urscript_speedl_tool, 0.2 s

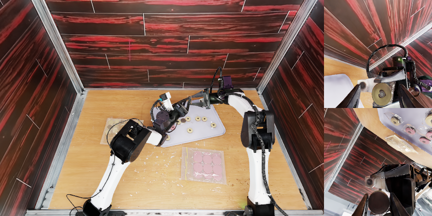R 150 735 638, -98 21 5, 7 53 -85, 29. L 121 730 634, 63 -22 75, 31 -81 -50, 53. Camera 899, 0 78 63, 100 0 0

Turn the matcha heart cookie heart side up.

speedl(in_tool([0.000, 0.000, 0.000, 0.00, 0.00, 0.00]), a=5) # right
rq_move(181) # right
speedl(in_tool([0.000, -0.002, 0.000, 0.01, 0.01, 0.03]), a=5) # left
rq_move(117) # left
